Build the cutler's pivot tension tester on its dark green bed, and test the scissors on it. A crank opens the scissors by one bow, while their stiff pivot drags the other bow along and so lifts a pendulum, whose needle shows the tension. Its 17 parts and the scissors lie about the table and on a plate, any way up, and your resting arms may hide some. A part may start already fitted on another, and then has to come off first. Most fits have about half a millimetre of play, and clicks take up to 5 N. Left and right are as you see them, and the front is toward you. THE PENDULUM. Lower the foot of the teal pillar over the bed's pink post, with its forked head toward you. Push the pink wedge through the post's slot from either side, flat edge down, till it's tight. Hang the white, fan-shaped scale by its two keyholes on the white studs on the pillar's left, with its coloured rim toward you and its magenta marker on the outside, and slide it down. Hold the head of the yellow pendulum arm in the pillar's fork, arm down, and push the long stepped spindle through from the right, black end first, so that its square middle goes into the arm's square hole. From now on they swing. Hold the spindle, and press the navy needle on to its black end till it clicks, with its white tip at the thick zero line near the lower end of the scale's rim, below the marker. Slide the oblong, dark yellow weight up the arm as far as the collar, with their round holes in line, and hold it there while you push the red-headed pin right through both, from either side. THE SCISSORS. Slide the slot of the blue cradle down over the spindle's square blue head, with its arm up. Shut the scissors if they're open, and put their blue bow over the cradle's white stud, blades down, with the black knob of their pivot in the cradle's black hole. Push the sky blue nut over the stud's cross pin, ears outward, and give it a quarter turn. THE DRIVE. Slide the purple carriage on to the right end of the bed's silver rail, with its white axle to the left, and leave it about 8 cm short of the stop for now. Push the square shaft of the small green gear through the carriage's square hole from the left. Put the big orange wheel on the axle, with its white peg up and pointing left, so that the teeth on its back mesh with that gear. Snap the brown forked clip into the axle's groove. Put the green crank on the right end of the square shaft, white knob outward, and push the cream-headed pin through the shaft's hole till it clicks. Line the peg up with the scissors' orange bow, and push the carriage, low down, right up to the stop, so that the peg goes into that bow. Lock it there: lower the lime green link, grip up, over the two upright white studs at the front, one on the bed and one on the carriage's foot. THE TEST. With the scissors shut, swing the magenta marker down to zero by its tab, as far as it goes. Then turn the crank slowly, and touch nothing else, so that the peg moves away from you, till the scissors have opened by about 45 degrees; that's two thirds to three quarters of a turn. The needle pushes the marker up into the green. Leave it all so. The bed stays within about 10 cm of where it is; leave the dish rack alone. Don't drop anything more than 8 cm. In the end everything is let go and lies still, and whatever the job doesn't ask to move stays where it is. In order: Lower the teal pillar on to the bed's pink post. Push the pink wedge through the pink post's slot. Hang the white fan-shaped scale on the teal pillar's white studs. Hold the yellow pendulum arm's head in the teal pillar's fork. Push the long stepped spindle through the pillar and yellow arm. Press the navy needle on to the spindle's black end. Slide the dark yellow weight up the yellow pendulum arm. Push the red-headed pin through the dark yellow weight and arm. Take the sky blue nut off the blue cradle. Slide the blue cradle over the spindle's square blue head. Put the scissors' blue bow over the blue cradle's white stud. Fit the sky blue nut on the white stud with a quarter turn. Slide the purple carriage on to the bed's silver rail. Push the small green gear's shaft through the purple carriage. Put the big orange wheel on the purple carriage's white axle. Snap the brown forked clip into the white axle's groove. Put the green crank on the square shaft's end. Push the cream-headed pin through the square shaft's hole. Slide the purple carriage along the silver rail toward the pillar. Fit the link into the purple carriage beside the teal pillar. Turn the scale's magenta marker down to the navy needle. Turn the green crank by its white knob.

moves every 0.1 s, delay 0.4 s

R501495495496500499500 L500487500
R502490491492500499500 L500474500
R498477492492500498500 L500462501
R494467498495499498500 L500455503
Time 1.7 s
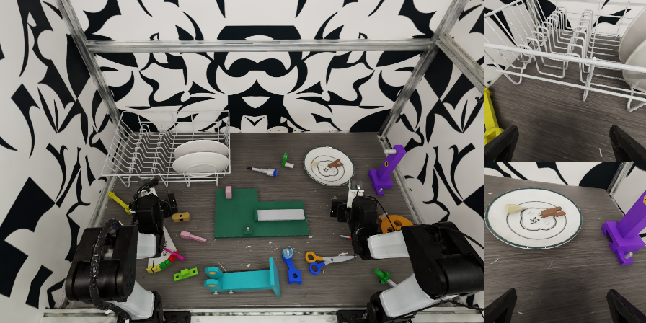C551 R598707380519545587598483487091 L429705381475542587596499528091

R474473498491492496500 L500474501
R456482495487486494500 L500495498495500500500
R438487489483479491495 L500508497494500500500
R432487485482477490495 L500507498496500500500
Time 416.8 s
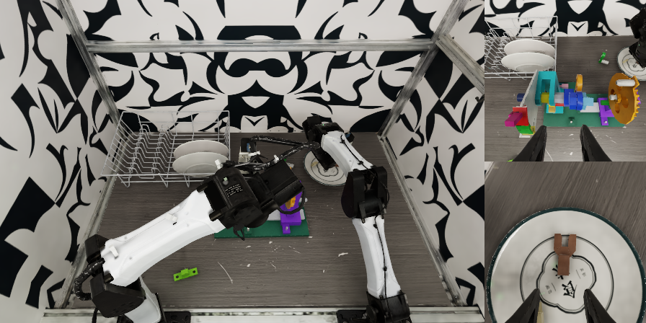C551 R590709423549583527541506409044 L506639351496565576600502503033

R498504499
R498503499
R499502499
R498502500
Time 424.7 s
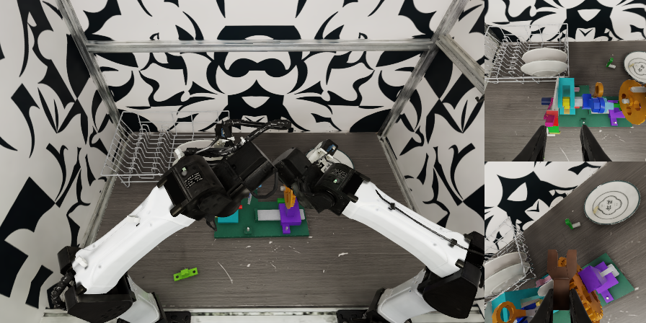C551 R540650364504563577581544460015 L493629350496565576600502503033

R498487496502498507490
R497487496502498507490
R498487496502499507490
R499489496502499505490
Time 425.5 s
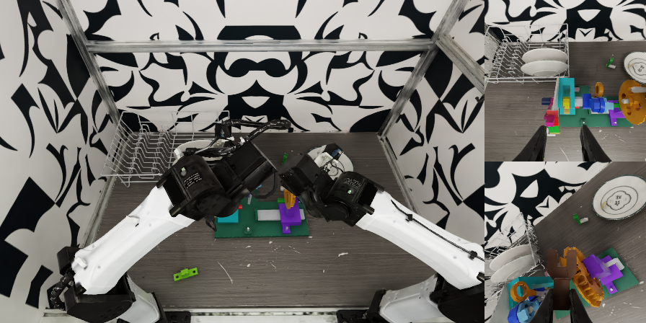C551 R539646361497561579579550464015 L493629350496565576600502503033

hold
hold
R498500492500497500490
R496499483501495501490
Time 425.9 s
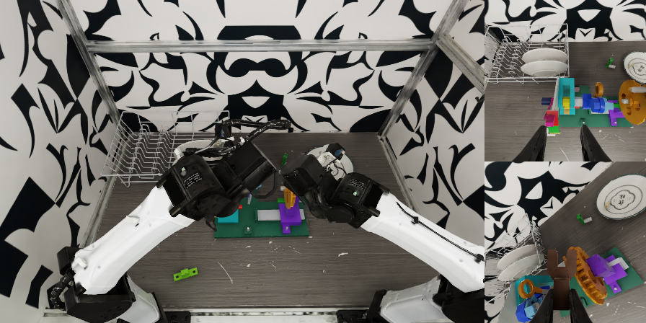C551 R539645361495560580578552465015 L493629350496565576600502503033

R494501478501493501490
R493503478500492501490
R492508484499494499490
R489513487498494497490
R487517489497495495490
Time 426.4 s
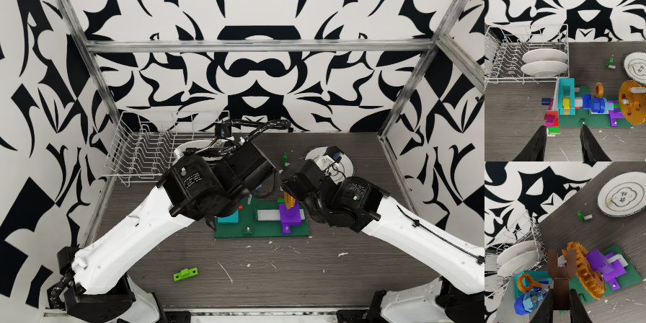C551 R537646356491560579580552469015 L493629350496565576600502503033

R486518490497495495490
R485521492497495494490
R484526492496495492490
R483528492496495492490
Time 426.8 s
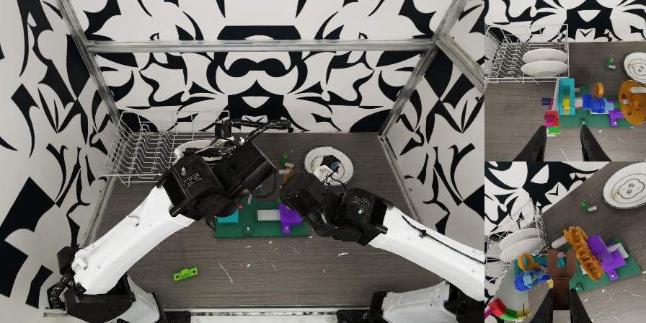C551 R534648351486561578582551475015 L493629350496565576600502503033

R483527491496495492490
R484526491497495492490
R485526492497495492490
R487527494497496492490
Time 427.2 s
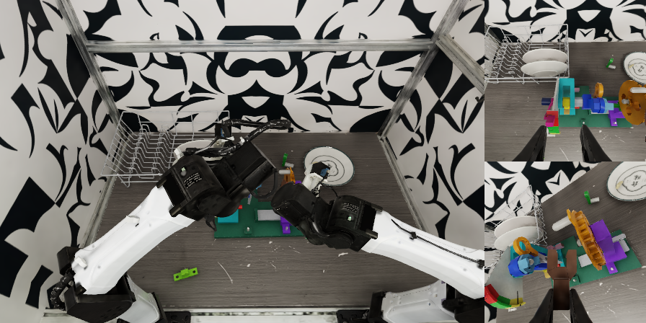C551 R530653348485564576586547478015 L493629350496565576600502503033

R489527496497497492490
R490528499497498493490
R490529500498498493490
R491532503497498492490
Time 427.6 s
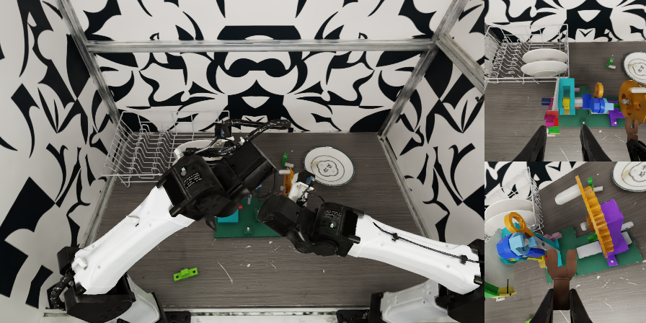C551 R525661344485567572590540482015 L493629350496565576600502503033

R491534504497498491490
R492536506497498491490
R495538507497499490490
R497538507497499490490
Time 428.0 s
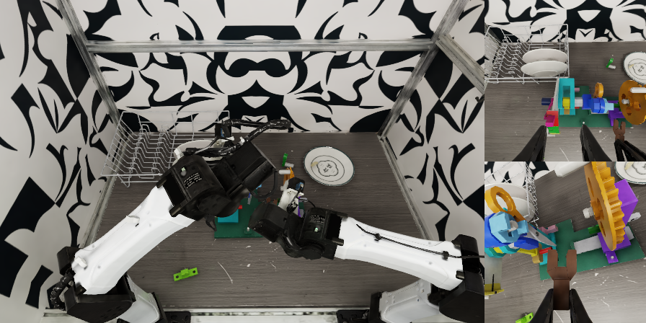C551 R523667344487569571592535483015 L493629350496565576600502503033

R498537507497499490490
R501535507497499490490
R503534507497499491490
R504533508497499491490
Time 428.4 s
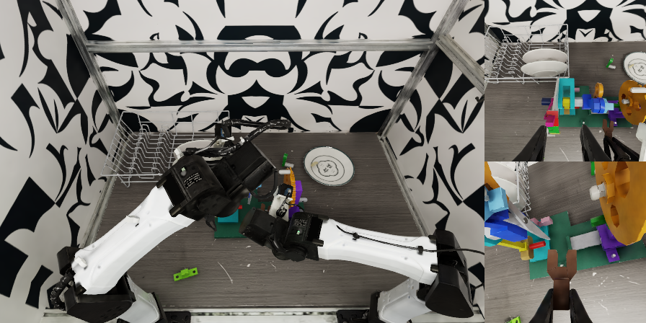C551 R520677344491572568595527484015 L493629350496565576600502503033

R505534508496500491490
R505534507496499490490
R506536507496499489490
R508538507496499489490
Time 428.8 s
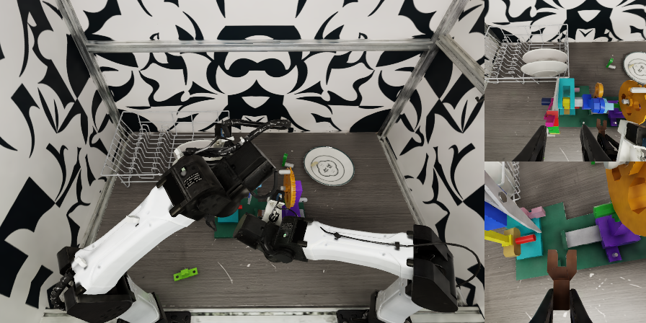C551 R519686345495575566597520486015 L493629350496565576600502503033

R508539508496499489490
R508538510497499491490
R506536511498499493490
R508534513498501494490
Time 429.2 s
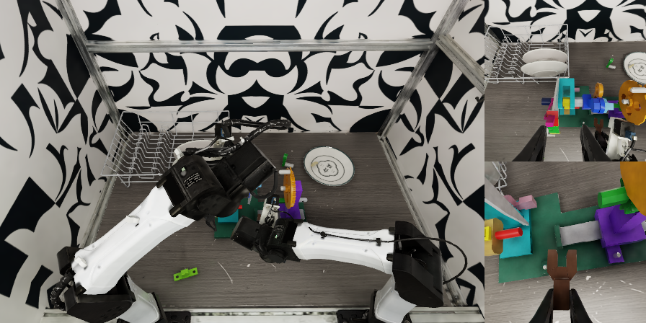C551 R519695346499577564598512487015 L493629350496565576600502503033

R509532514498502494490
R509524511498502495490
R508516507498501496490
R507510503498500497490
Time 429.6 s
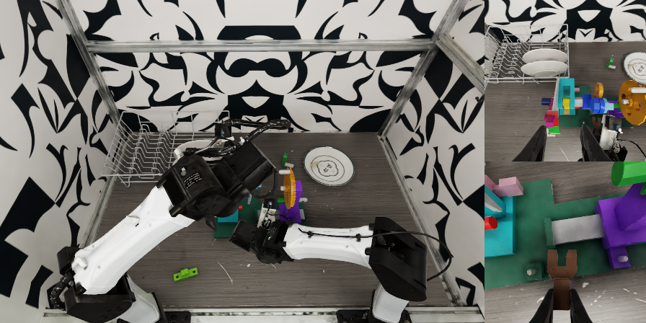C551 R520705348503578562599505488015 L493629350496565576600502503033

R506508503499501497490
R508508502499501496490
R508508503499501496490
R508507502499501496490
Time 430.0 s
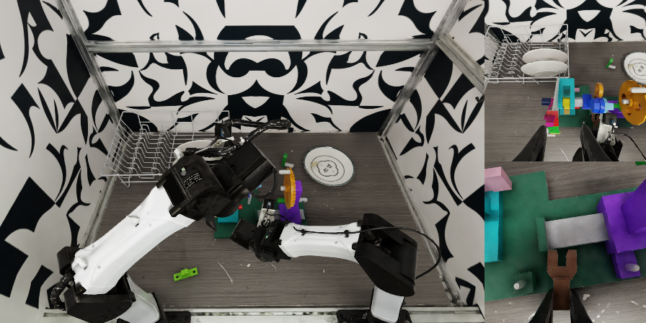C551 R521710350505579562599504487015 L493629350496565576600502503033

R506506501499501497490
R504504500
R503502499
R503501499
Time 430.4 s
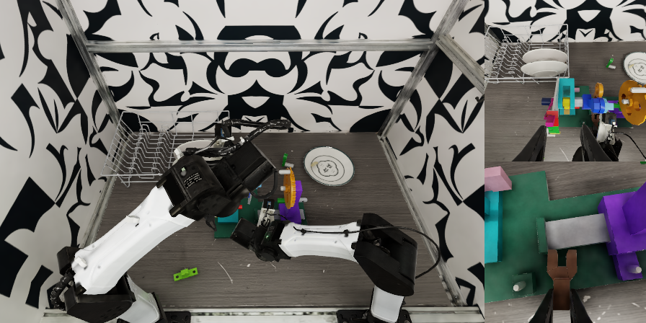C551 R521711351505579561599504487015 L493629350496565576600502503033

R502500500
hold
hold
hold
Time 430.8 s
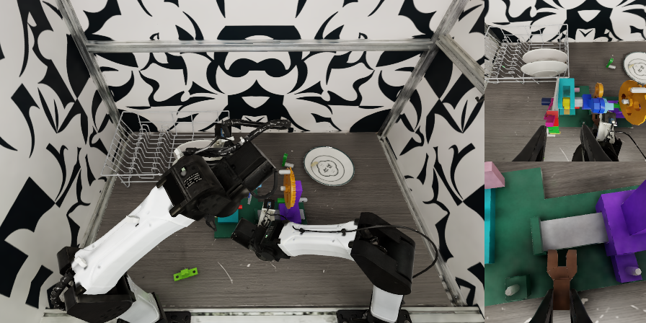C551 R522712351507579561599502487015 L493629350496565576600502503033

hold
hold
R500502499
R500504497500501500490
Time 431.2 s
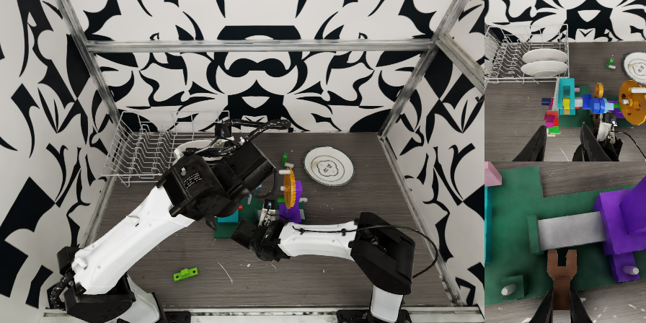C551 R523713351507579560599501487015 L493629350496565576600502503033

R500505495
R500507496
R500507497
R499508498
R498508499
R497505499
R496502499
R496501499
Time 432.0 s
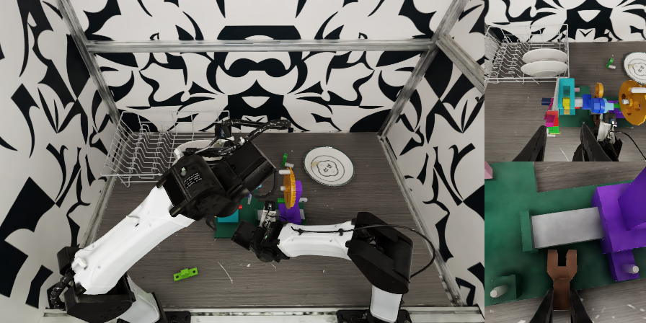C551 R524715350509580559599499486015 L493629350496565576600502503033

R497501499
R497501499
R497501499
R497501498
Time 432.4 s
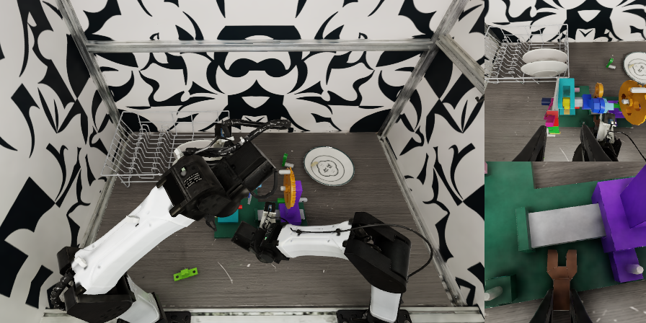C551 R524716350509580560599499486015 L493629350496565576600502503033

R498500498
R498500498
R499501498
hold
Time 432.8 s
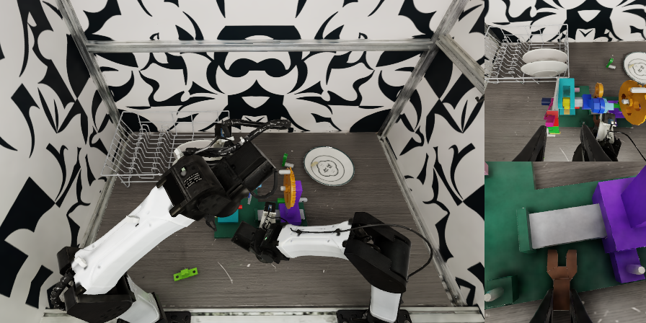C551 R524716351509579560599500485015 L493629350496565576600502503033

hold
hold
R500501499499500500516
R500501499499500500516
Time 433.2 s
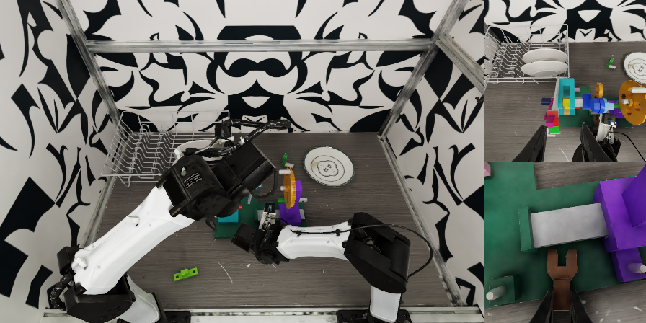C551 R523716350508579561599501485015 L493629350496565576600502503033

R500501499499500500513
hold
hold
hold
hold
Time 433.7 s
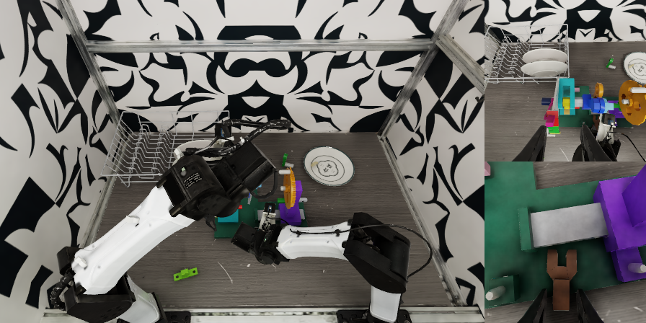C551 R523716350509579561599501485029 L493629350496565576600502503033

hold
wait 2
R504489493499501498500
R507479485499501497500
R502468480499500500500
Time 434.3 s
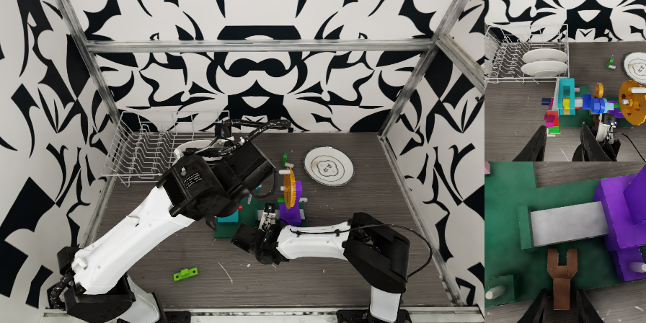C551 R523717350508580560599501485029 L493629350496565576600502503033

R494456480500499505500
R488448481501496512500
R486447479500494516500
R490448477499491517500
R493451476499489516500
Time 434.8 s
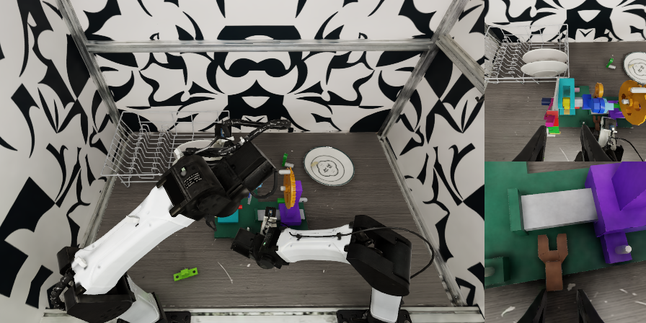C551 R525713344511581558599496486029 L493629350496565576600502503033

R498448476500483516506 L511512502505500496500
R498442476503477517506 L522524504509501492500
R504429483509467518507 L526537502510501492500
R506418489515459520500 L529536501511502491500
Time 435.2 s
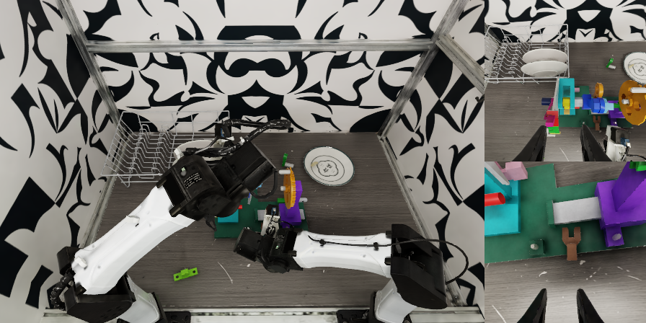C551 R521700338495581558599511492029 L493629350496565576600502503033

R515420506521456517505 L529534501511502490500
R521424521527457515500 L528533501511502489500
R521443529527463509500 L532538500512502488500
R517457529525467506500 L535543499513502488500
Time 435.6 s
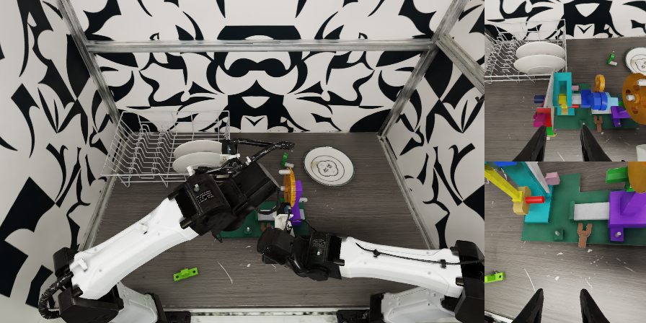C551 R523683331469577556595527515037 L497641350497562578600503502033

R511468526522471504500 L538552497513503488505
R509472525521475503500 L540556497513503487505
R506474525521476503500 L541559498513503488505
R506476528521478502500 L541561497513503489500
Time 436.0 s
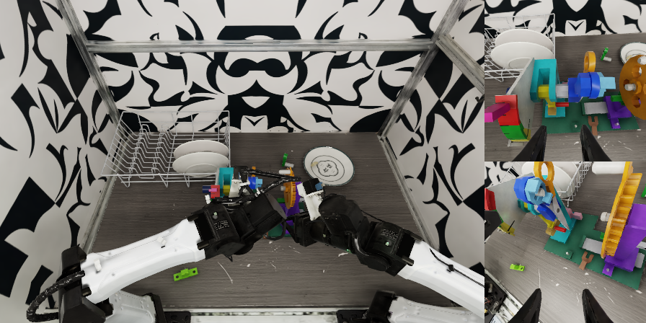C551 R537662341442559556581533549041 L504661348502556583600501497033

R508477532522479502505 L539561496512503490500
R509474534523480502505 L536559495511504491500
R509472537524480502500 L527554495508504496500
R508472539524481501500 L519550494506504501500
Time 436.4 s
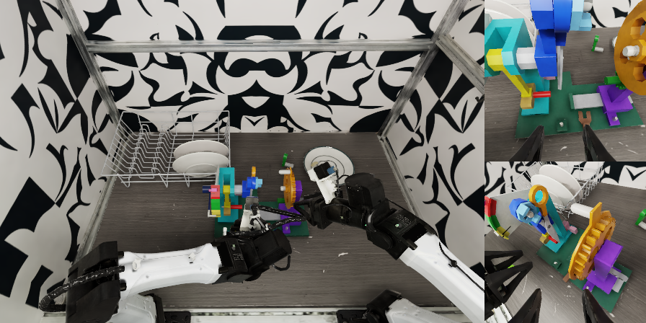C551 R544662352435555552573526563041 L513685345507548587600498492038

R508477540523481501500 L513527496504502500500
R508482541522482500500 L509510498503501498500
R509488543522482500500 L506498500503500497500
R509491545522482500500 L504497500
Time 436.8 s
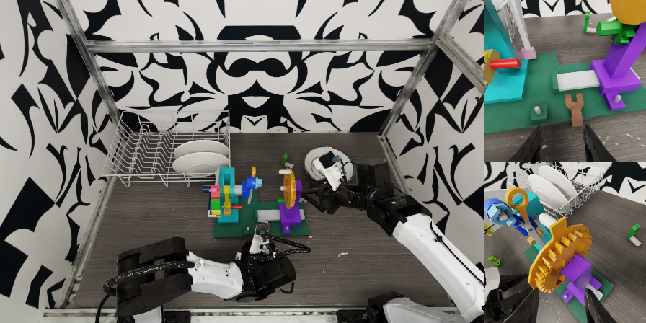C551 R550663364430552549565519573045 L520708343510544589599501488038

R509499551521482501506 L502499499
R509505557520482501506 L502501499
R507515562519482502500 L501501498
R506521564517483503500 L501502499
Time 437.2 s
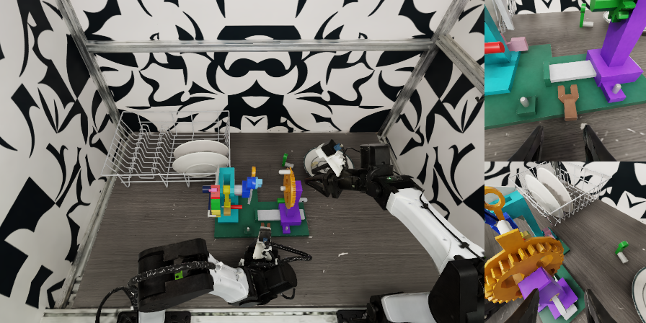C551 R554667376426550545557513581045 L521710343512542590599500487038

R503527562515484505500 L500503499
R500531561514486506500 L500502500
R497533556512488507500
R495534553510489508500
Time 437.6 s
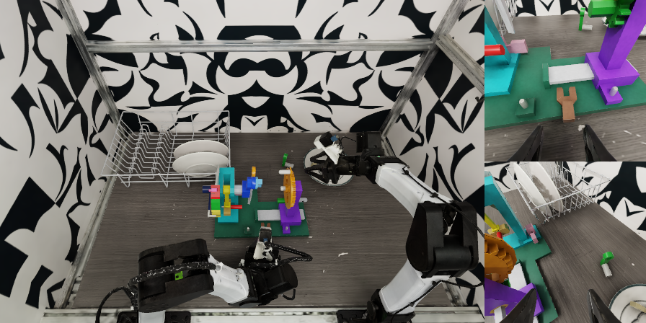C551 R558677394421548538546506589050 L522710343512541591599499487038

R495528544509492508500
R495524537508493507500
R496507521507495506500
R497493513508495505500
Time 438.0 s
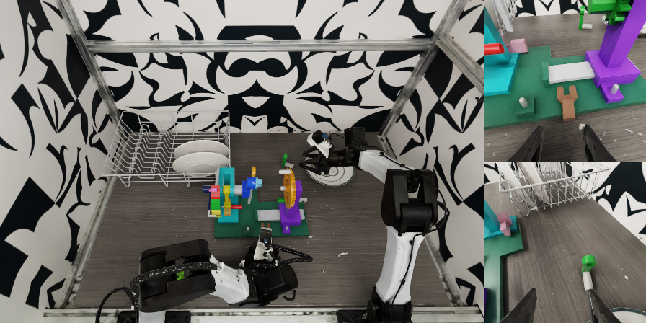C551 R558695414416544531536505593050 L522710342512541591599500487038

R498483505508496504500
R498481505508496504500
R499484504507497504500
R499484504507497504500
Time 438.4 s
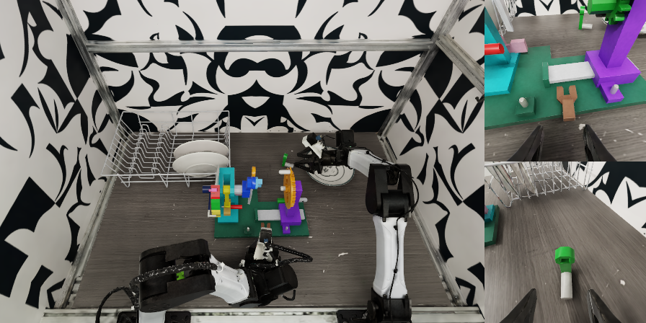C551 R557708424413541528533505594050 L522710342512541591599500487038

R499486503506497503500
R499489503504498502500
R500493502503499501500
R501498500
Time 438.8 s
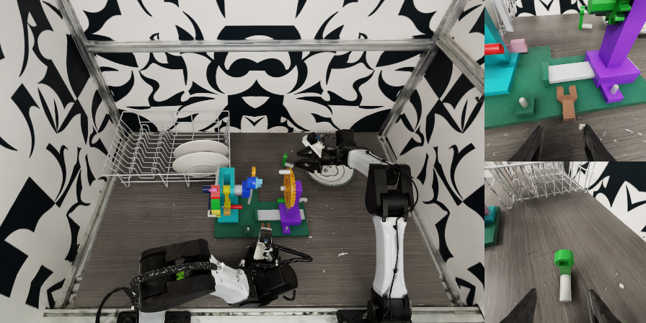C551 R556707424412540528532504595050 L522710342512541591599500487038

R502501499
R502502499
R502502499
R502502499
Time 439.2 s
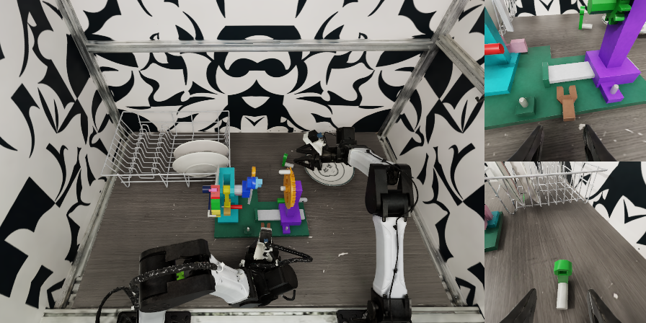C551 R556703425411536527529500596050 L522710342512541591599500487038

R502502499
R502502499
R501502499
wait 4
L501503498501496499500
